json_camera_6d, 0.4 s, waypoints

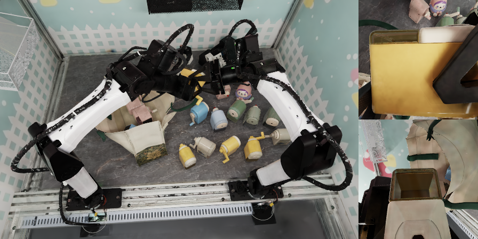R 51 -121 719, -94 14 31, 34 50 80, 47. L 28 -111 722, 60 -3 80, 74 40 -54, 87. Camera 873, 0 -49 -87
{"right": {"position": [0.051, -0.121, 0.719], "rotation": [0.041, -0.857, 0.514, 0.337, 0.496, 0.800], "gripper": 0.047}, "left": {"position": [0.028, -0.111, 0.722], "rotation": [0.303, -0.916, -0.263, 0.743, 0.399, -0.537], "gripper": 0.087}}

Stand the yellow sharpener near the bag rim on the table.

{"right": {"position": [0.051, -0.125, 0.724], "rotation": [0.068, -0.852, 0.519, 0.344, 0.509, 0.789], "gripper": 0.002}, "left": {"position": [0.030, -0.108, 0.723], "rotation": [0.301, -0.919, -0.255, 0.743, 0.394, -0.542], "gripper": 0.046}}
